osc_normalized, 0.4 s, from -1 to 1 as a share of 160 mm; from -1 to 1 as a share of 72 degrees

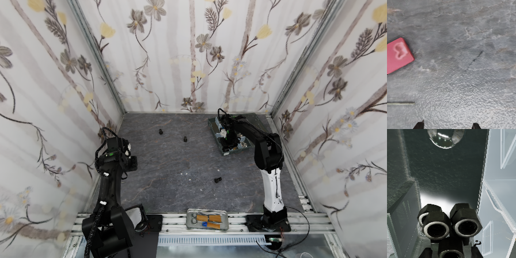R 398 -160 47, -6 -1 -100, 28 -96 0, 29. L 237 376 137, 37 5 -93, 17 -98 1, 40. Camera -130 69 884, 63 -1 -77, 0 -100 2

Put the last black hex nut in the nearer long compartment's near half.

[0.001, -0.033, 0.276, 0.034, -0.087, -0.007, 0.25, 0.000, 0.000, 0.000, 0.000, 0.000, 0.000, 0.17]
